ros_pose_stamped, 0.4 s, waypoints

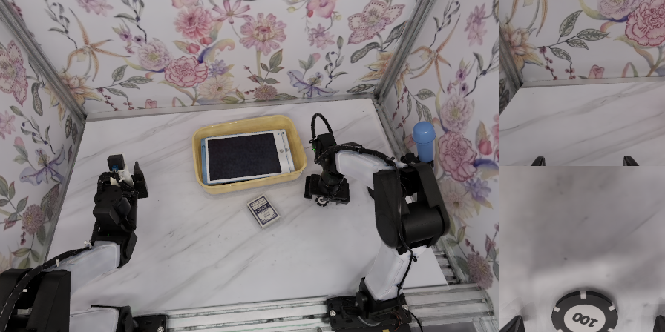R 317 -258 18, 3 -3 -100, -26 -97 2, 77. L 387 294 175, 98 14 -12, 12 -98 -12, 47. Camera -84 -14 847, 55 -3 -84, -8 -100 -2
right_pose: {position: {x: 0.3167, y: -0.2585, z: 0.0183}, orientation: {x: 0.991, y: -0.131, z: 0.017, w: 0.013}}
right_gripper: {position: 0.0772}
left_pose: {position: {x: 0.3866, y: 0.2939, z: 0.1755}, orientation: {x: -0.749, y: -0.007, z: -0.656, w: 0.086}}
left_gripper: {position: 0.0468}

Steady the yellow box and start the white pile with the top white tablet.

right_pose: {position: {x: 0.3257, y: -0.2540, z: 0.0883}, orientation: {x: 0.991, y: -0.130, z: 0.028, w: 0.005}}
right_gripper: {position: 0.0784}
left_pose: {position: {x: 0.3987, y: 0.2656, z: 0.1525}, orientation: {x: -0.842, y: -0.035, z: -0.536, w: 0.058}}
left_gripper: {position: 0.0463}
